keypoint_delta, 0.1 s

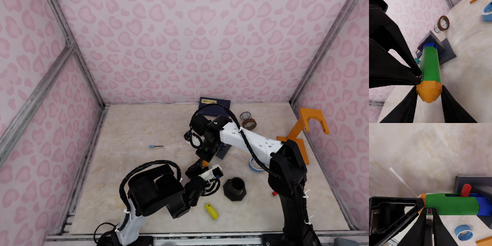R 87 773 438, -9 99 10, 57 -3 82, 13. L 79 806 416, 33 22 92, 59 71 -38, 43. Camera 871, 0 78 63, 100 0 0

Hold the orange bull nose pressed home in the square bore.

R499500499504500504499500497 L500501500507508495494493505
